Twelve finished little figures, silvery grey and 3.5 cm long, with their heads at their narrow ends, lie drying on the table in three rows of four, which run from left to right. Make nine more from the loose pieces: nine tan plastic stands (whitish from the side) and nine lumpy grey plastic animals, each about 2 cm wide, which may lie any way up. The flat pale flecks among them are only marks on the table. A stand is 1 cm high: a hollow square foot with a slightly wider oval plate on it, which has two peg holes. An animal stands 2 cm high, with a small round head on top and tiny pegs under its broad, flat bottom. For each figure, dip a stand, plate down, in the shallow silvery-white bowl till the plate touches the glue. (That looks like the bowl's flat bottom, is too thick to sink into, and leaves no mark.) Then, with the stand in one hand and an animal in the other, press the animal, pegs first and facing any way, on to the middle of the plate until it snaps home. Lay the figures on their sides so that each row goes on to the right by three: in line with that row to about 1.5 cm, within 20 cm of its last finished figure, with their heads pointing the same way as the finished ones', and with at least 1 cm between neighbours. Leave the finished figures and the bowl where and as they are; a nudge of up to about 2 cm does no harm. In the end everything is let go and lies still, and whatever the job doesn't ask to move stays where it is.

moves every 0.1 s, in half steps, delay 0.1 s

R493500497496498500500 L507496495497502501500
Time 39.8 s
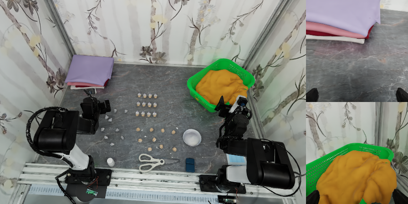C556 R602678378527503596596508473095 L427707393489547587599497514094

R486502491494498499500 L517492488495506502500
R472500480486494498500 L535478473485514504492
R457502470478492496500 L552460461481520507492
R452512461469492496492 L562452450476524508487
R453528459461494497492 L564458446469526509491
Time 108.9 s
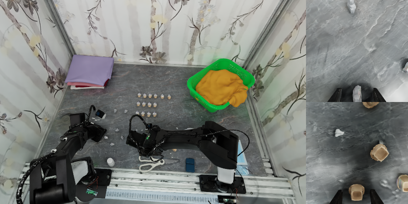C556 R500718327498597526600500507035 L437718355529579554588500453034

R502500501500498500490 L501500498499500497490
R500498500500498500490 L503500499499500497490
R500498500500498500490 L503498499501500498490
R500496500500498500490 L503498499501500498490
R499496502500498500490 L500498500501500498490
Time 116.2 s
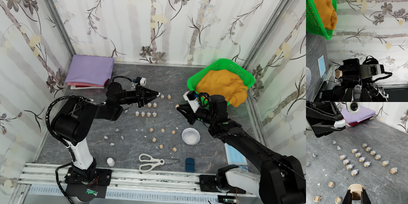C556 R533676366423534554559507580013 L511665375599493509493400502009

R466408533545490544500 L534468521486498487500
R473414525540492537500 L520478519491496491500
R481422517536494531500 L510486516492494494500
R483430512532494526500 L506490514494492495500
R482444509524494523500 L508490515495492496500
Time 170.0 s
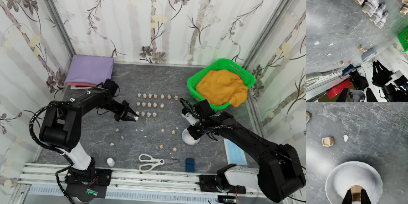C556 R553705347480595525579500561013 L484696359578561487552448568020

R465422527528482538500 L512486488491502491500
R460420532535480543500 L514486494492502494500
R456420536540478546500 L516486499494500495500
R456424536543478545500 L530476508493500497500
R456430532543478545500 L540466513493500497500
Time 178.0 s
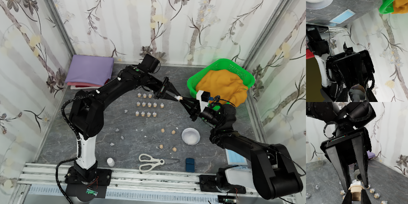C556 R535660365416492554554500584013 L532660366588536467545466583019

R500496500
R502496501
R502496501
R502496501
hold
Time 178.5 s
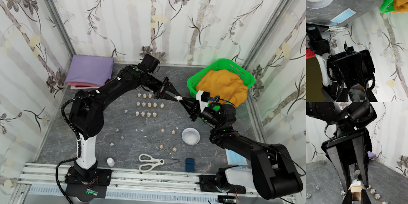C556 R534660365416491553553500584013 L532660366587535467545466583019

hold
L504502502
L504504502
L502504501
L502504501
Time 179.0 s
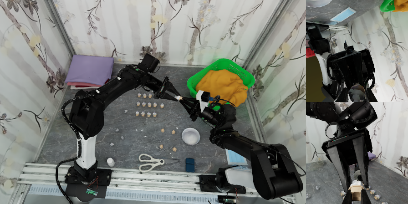C556 R534659365416491553554499584013 L532660366587535466545466583019

L502504501
L502504501
L502502501500498500520
L502504501500498500520
L502504501500498500513
L497506501
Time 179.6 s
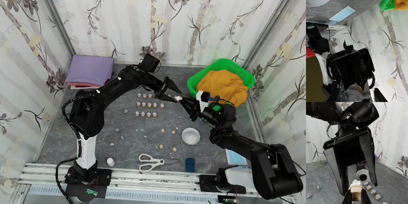C556 R534660365415491552553500585013 L532659366588534466545465582038

L496508500
L496510500
L496508500
L496502500
L491498505
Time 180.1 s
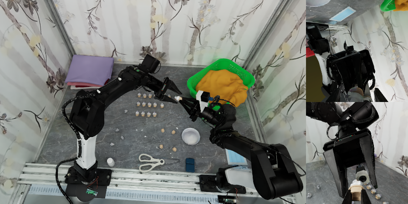C556 R534660365415491552553500585013 L532660366588534466545467583039

L485494508
L464488514
L444484520503500504500
R504502502500504500500 L421480515507498512500
R505508504498508499500 L411480504511498519500
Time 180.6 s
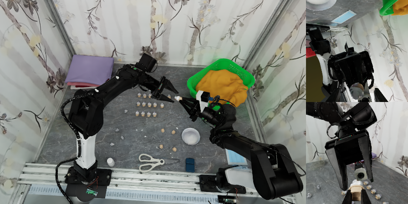C556 R534660365415491553553500585013 L527660368588536467544467583039

R505510503498508499500 L429496490507500519500
R504528511493514497500 L424504479509498527500
R498546517487518494500 L415498474516498532500
R498556519486520493500 L415486474519496534500
R496572527480526490500 L404478474523496535500
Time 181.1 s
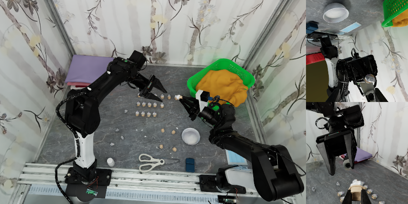C556 R534660366419491558558499581013 L514662368583547470547470583039

R497586534477532489500 L400480472524496538500
R498588532477532489500 L404486474522496537500
R500590536477538489500 L400498476522496542500
R501592538475544488500 L397508479524496547500
R503574530480536490500 L417510482518496540500
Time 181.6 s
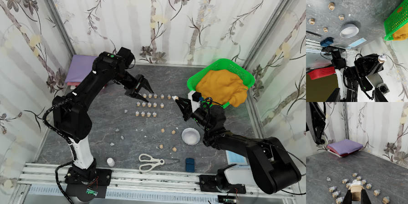C556 R531670372429502570570504571013 L499659366573565480550469581039

R508574535480540490500 L430532488517496544500
R509570540482544491500 L439554497517494548500
R501576543480548490500 L444572506520494554500
R500568547480550490500 L449572518526492557500
R505560549484554492500 L454564527530492557500
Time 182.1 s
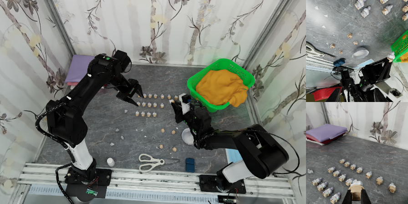C556 R529685377447518583585505553013 L488668365554583489555475580039

R508562548482556491500 L453560533532488558500
R510570543482558491500 L450556534535486557505
R512574539479558492500 L449554536535486557505
R515576538482556491500 L449550536535486557500
R517578535482552491500 L450546540535486557500
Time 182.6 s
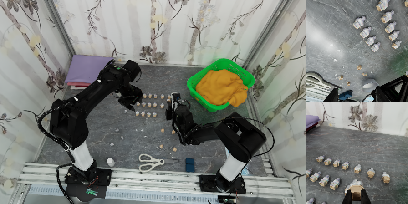C556 R526694385472529592596503528013 L484682368529596500559482578043

R520584532486542493500 L450546540534486559500
R521586526489532495500 L450546538532486558500
R520568514493520497500 L456536532524488547500
R516554508496514500500 L455540529522488546500
R512534508501508503500 L457536528521490544500
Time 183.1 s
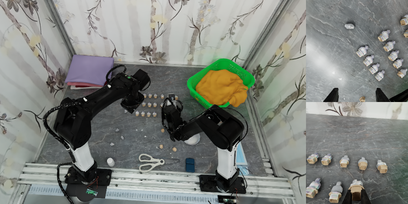C556 R527709391495538592600499506013 L479692372499598518560486579043

R506532510503506504500 L459534525521492544500
R505526507503504504500 L466524519516494536500
R505516504503504504500 L464518518515494534500
R505508504505504504500 L465514517514494531500
R505506504505504504500 L464516514511494532500
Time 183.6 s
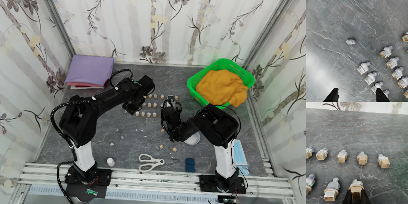C556 R527713392496539592600498505013 L477697375484595526559488580043

R505510504503504504500 L466518510509496531500
R507512503 L468518511509496531500
R507514503 L467516508511496532500
R508514502 L470512508510496529500
R508514502 L471506506508498526500
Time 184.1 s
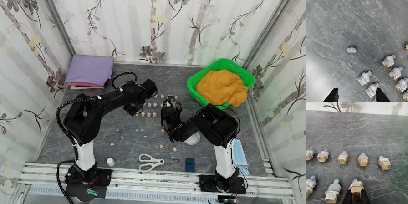C556 R527713392496538592600499505013 L475700376476592530558489581043

R508512502 L472500507505498522500
R508512502 L473498505504500520500
R508510502 L474498503502500519500
R506506501 L474498503502500519500
L477498502501500516500
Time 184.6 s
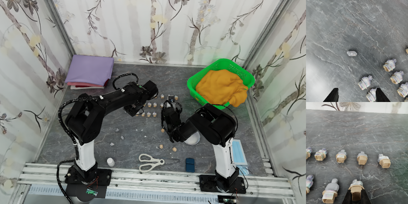C556 R527714392497538593600500504013 L474702377471590532558490581043

L482498500501500512500
R501502498 L489494499501500507500
R502504496 L494496499
R502504496 L496498498
R502504496
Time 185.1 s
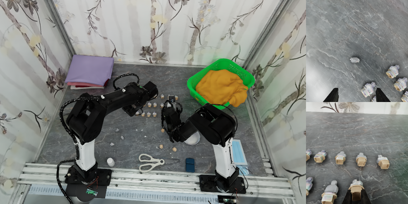C556 R527714393497537593600501503013 L472701378466588533558492581043

R502504496
R502504496
R502504496
R501504498
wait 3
R501502498500500500514
R501502498500500500514
R501502498500500500509
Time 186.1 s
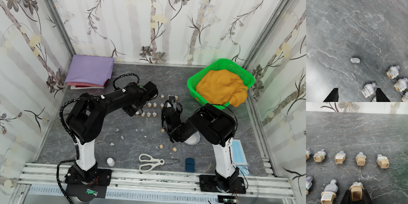C556 R527714392497537593600500503021 L472701378466588533558493581043

hold
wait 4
R497488496
R495476491
R494458480495494496500
R495438469492492489500
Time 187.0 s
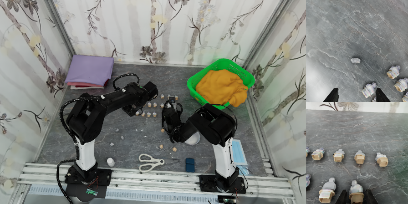C556 R528715392498538592600499502026 L472702377465588533558493581043

R486430455485484481500
R480440444477476473500
R484474432468472465500
R486496427464468460500
R485506421462464459507
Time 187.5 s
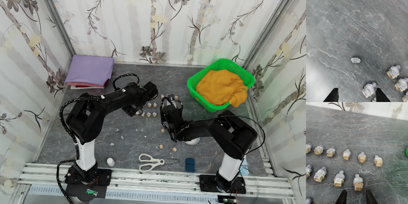C556 R527704385495544590599492510026 L472702377466588532558493581043

R480502422464460460507
R478496421466458464507
R477490422467458466500
R478490421468456469505
R478490421467456471500
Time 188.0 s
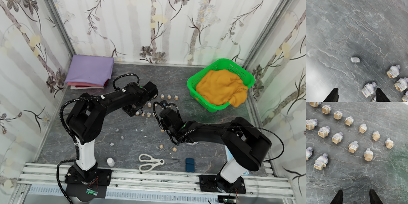C556 R524706370489565576590473535035 L472702377466588532558493581043

R480490422467454471500
R482490422468452474500
R484490423468450474500
R486488422469450476500
R484486423470448479500
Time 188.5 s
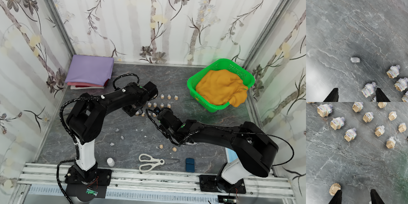C556 R521706359485578561575468559038 L472702377466588532558493581043

R485484421469446481500
R485484421470446483500 L493516505506498516500
R486482420469444485500 L483534512512496530500
R486484420470444488500 L478548518518494544500
R486484422470444488500 L471562519519490552500
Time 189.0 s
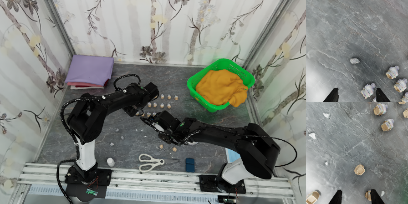C556 R519707348481589542551472581038 L472701378464587534558492581043

R490482438477456493500 L473548518516492541500
R492488447478456496500 L476530517516492532500
R497496452476454495500 L479516516516494528500
R495502455473448496500 L484512515511496523500
R493504459473448496500 L489514510507498519500
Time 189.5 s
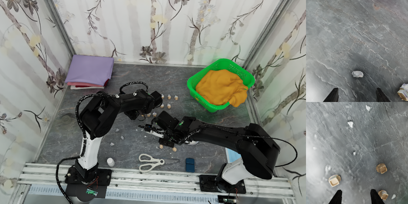C556 R516707339477594524524481595038 L469710380446575539556497583043

R497508465477456498500 L491508509505500513500
R500508464477460498500 L492504507505500513500
R500504464479462498500 L494504508503500512500
R499504466478462500500 L495506506503500512500
R500500469482470500500 L496506505502500510500
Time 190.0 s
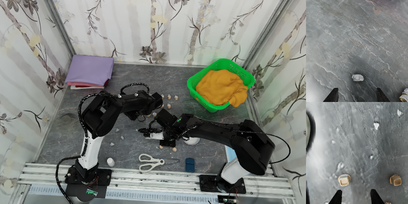C556 R516710336475596511504490599038 L468710380444573540555497583043

R499496470482474500500 L496502503501502507500
R501494471484476501500
R501494474484482501500
R502492477487486500500
R504492478487490500500
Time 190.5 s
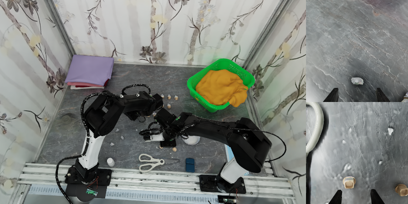C556 R515712334474596503491494599038 L468711381441570541556498583043

R503490479487492500500
R503490479487494498500
R503490479487494498500
R504492482489496499500
R505498485492496498500
